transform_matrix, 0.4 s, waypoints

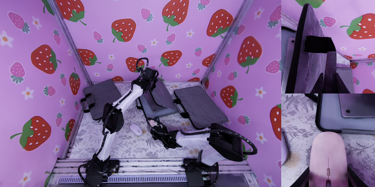R 230 -47 51, 69 20 -69, 31 -95 3, 58. L 530 -26 259, 80 -27 -54, 20 -72 67, 20. Camera -123 63 879, 64 0 -77, -1 -100 -1
right matrix: 0.655 0.306 0.690 0.230 0.231 -0.952 0.203 -0.047 0.719 0.027 -0.694 0.051; gripper: 0.058
left matrix: 0.567 0.203 0.799 0.530 0.640 -0.718 -0.272 -0.026 0.518 0.666 -0.537 0.259; gripper: 0.020

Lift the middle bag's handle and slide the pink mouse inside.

right matrix: 0.633 0.271 0.725 0.235 0.188 -0.962 0.195 -0.032 0.751 0.013 -0.660 0.053; gripper: 0.052
left matrix: 0.572 0.215 0.792 0.529 0.636 -0.726 -0.262 -0.024 0.518 0.653 -0.552 0.253; gripper: 0.014
